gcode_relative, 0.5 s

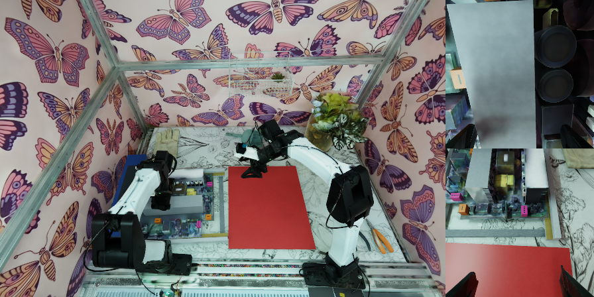R 330 22 176, -8 73 -68, 99 11 0, 79. L 214 333 98, 6 15 -99, 100 6 7, 78. Camera -154 45 885, 63 7 -77, 7 -100 -4

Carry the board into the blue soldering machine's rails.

T1 G91 G1 X0.0 Y0.0 Z0.0 A0.0 B0.0 C0.0 S79.6
T2 G91 G1 X9.6 Y-41.8 Z54.4 A0.6 B-1.5 C0.1 S78.3
